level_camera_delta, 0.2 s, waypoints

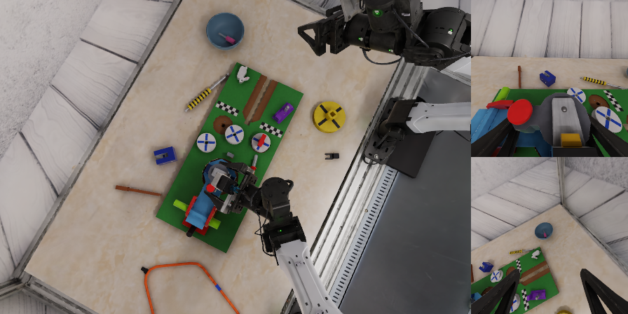R 180 574 373, -59 60 54, 77 24 59, 88. L -46 723 39, -83 35 44, 46 -2 89, 76. Camera 845, 0 99 13, 100 0 0

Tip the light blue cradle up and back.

R500500500500500500499 L499486496516502492497
